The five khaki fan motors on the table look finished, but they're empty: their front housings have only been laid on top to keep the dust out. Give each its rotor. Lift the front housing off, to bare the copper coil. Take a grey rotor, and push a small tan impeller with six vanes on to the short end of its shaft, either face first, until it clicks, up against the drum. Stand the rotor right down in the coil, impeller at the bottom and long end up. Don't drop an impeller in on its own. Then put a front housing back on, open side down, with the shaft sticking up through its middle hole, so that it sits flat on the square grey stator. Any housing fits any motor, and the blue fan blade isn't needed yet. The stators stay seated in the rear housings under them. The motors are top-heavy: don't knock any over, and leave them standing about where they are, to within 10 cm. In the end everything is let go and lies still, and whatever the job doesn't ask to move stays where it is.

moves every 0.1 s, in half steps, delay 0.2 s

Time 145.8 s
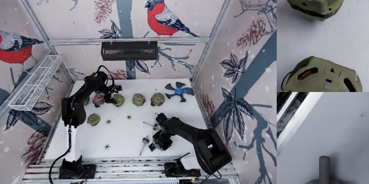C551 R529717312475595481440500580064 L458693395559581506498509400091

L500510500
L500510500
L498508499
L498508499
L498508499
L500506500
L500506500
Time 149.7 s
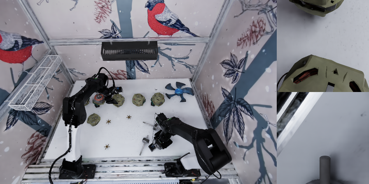C551 R529718312475595482440500580043 L458698396559581506498509400081

R500488500 L500490500
R500472500 L503480500
R499456502 L503470500
R488436506502504507490 L505456497
R482422506505510509490 L507446495
R469414511508518516490 L508434493
R457408512507526523490 L510424490
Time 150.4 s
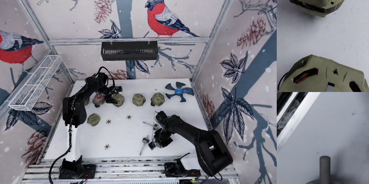C551 R529712314475595483440499580043 L458696396558581506498508400081

R442410518506534531490 L507416488501496498490
R431410522507538536490 L502416484500492497490
R424422529508540542490 L486420479498478499490
R419432535508540547490 L475414477500466497490
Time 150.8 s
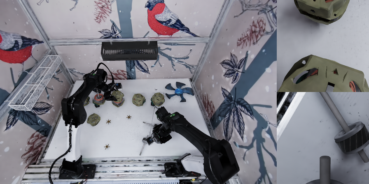C551 R524700317466594493450489586043 L458688396558581507498510401081

R414446544508540552490 L463400479502452497490
R410456549509538556490 L457390487508446496490
R410464549508534557490 L458390495512442497490
R412466547507530559490 L460400496511440496490
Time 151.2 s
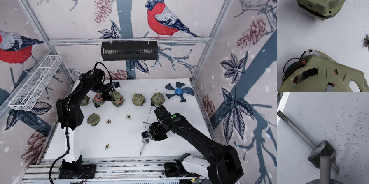C551 R515694321452588502469481593043 L454683392556582510513504401081

R413456551509524560490 L460418496510438497490
R413450551510520559490 L457430497508438496490
R416448551508516557490 L454442500511438496490
R419450548508514557490 L453448501512436497490
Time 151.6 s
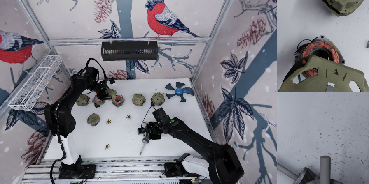C551 R506695325438578510488478597043 L447674389550583525539504408081

R427450544509510553490 L453452501514436496490
R432448541510508551490 L453450504515436497490
R442442535512504546490 L452448506518436496490
R448442530513502538490 L451448507518436496490
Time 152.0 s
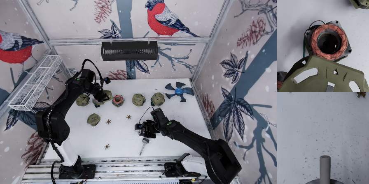C551 R498696329428568515501480598043 L440674386540585535563503422081

R459444523515500532490 L449450506518436496490
R468448518515498527490 L448452505518436496490
R475454516514496524490 L449454503518436499490
R477458513514496521490 L452454503518440499490
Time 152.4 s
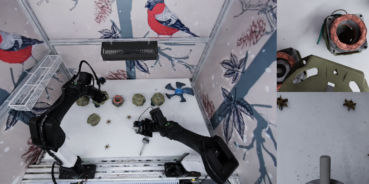C551 R494694332422561517507480598043 L434674384527585545582504443081

R480458512512496520490 L462454506520452498490
R481460511514496518490 L468454505520458498490
R483462512513496516490 L473454505520464498490
R486466512512498514490 L476454504520466498490
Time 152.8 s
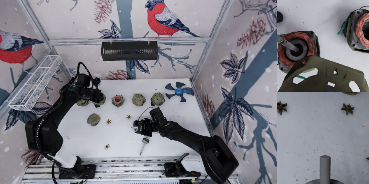C551 R493693332421558517507480598043 L427674383514586549593506465081

R489472511511500511490 L478454505520468498490
R493478509509500507490 L483452505521474499490
R498486506506500505490 L483454505521474499490
R500492503 L482454504521474499490
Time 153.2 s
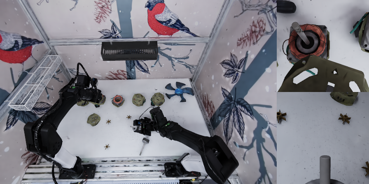C551 R491690333417553518507478597043 L424674382506586551597506478081

R502496501 L485452506520478498490
L491452508520484498490
L495452509520490498490
L497452508518492499490
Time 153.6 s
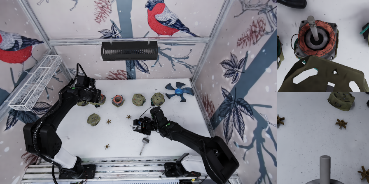C551 R491688333416551519507476597043 L421675381501586551599507487081

L498452509518492499490
L499452507518494499490
L499456507518494499490
L501466508516498500490
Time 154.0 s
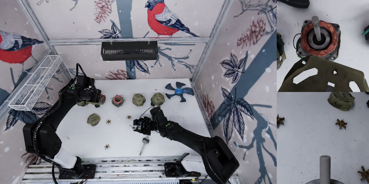C551 R491688333416551519507476597043 L421674381500585552599507489081

L502484507508498499490
L501500506
L502508501
L502508501
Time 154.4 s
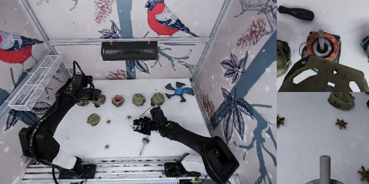C551 R491688333416551519507476597043 L421668382499581559599507492081

L502508501
L500508500
L500508500
L500506500
L500508500
L500508500
L500506500
L500506500
hold
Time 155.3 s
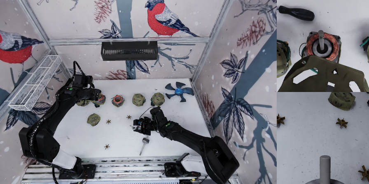C551 R491688333416552519507476597043 L421668382499581559599507492081

hold
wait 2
L499504514
L496506530
L500508558
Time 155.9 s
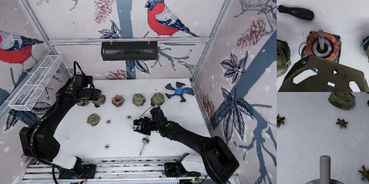C551 R491688333416552519507476597043 L421669382499581559599507492081

L501498582504498498490
L500484577510498497490
L501488570510500497490
L500494558507500498490
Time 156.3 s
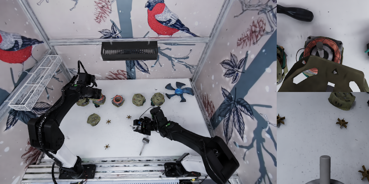C551 R491688333416552519507476597043 L421674390498583555599507492081

L500498558507500498490
L498498547507500498490
L498500534507502498490
L497496526508502499490
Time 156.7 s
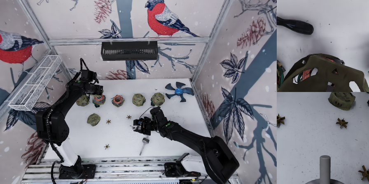C551 R491688333416552519507476597043 L422676399498583556600507493081

L499496524508502499490
L498500522506502499490
L498502516
L496506512
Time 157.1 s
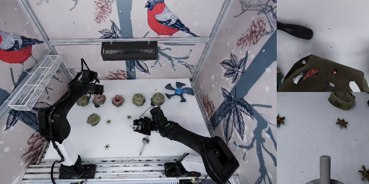C551 R491688333416552519507476597043 L422678402498582557600507493081

L494506511
L495506509
L495510506
L496512505
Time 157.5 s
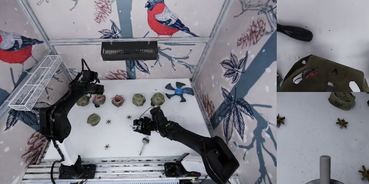C551 R491688333416552519507476597043 L422679403498582558600507493081

L496508505
L496504505
L498502503
L496502502
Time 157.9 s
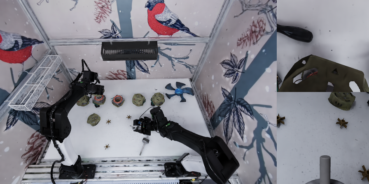C551 R491688333416552519507476597043 L422680403499581558600507493081

L496502502
hold
hold
hold
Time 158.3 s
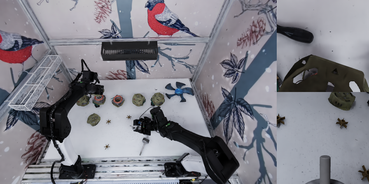C551 R491688333416552519507476597043 L421680404499581558600507493081

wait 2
L501504498
L501508498
L500514497
L500514500
L500512500
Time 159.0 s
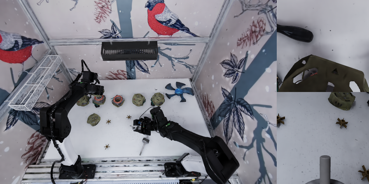C551 R491688333416552519507476597043 L421682403499582558599507492081

L499510502
L499510502
L499510502
L500510500
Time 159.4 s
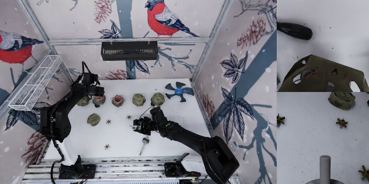C551 R491688333416552519507476597043 L421685403499582557599507492081

L500512500
L500512500
L500510500
L499510502
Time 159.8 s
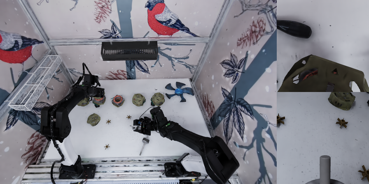C551 R491688333416552519507476597043 L421688402499582557599507492081

L499510502
L500510500
L500512500
L500510500
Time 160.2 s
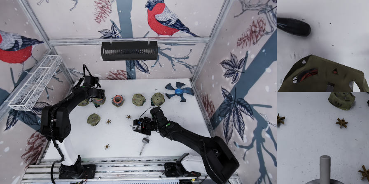C551 R491688333416552519507476597043 L421690402499582558599507492081

L499512502
L499512502
L499512502
L499514502
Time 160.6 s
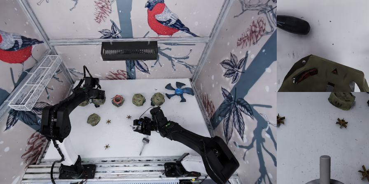C551 R491688333416552519507476597043 L421692402499582558599507492081

L499516502
L499514502
L499516502
L499516502
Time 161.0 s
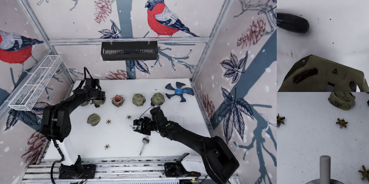C551 R491688333416552519507476597043 L421695402499582558599507492081

L497514500
L497512500
L499510502
L499506502
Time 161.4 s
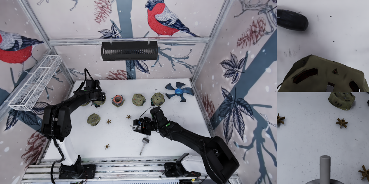C551 R491688333416552519507476597043 L421697401499582558599507492081

L498506499
L498508499
L497506498
L498508496
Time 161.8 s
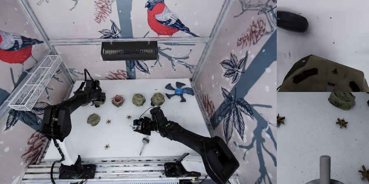C551 R491688333416552519507476597043 L421698402499581559599507492081

L498508496
L498508496
L498506496
L498506496
L498506496
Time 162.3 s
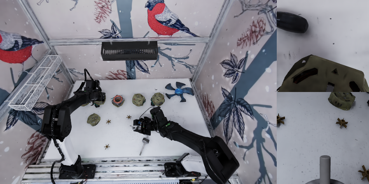C551 R491688333416552519507476597043 L421698402499581559599506492081

L498506496
L498506496
L498506496
L498506496
L498506496
L498506496
L498506496
L500506497
L500506497
L500500500500500500490
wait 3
L500500500500500500514
L500500500500500500512
L500500500500500500510
L503486505
L503478505
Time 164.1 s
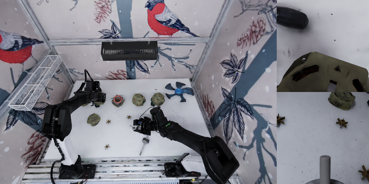C551 R491688333416552519507476597043 L420700402499582558599507492091

L505474507
L506458505
L509442505
L512418494
L514396488508502499500
L512378469510502497500
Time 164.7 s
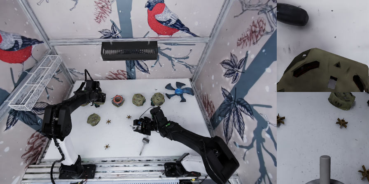C551 R491688333416552519507476597043 L420699401499583555599507492092

L510362455512502497500
L516376444508508499500
L520398436503512502500
L525440436493522505500
